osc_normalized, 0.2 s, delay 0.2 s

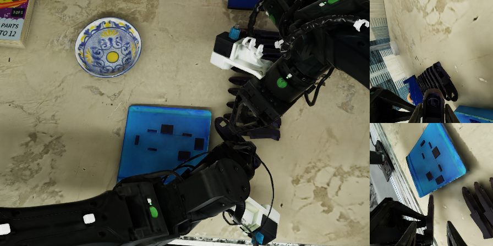R 246 -54 119, -34 56 -76, 59 -50 -64, 39. L 197 -55 95, 59 -52 -62, -33 55 -77, 27. Camera 3 2 860, 31 4 -95, 1 -100 -4

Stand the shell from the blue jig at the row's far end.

[-0.020, 0.027, -0.042, 0.001, 0.002, 0.010, 0.18, 0.003, -0.001, 0.004, 0.000, -0.008, -0.002, 1.00]
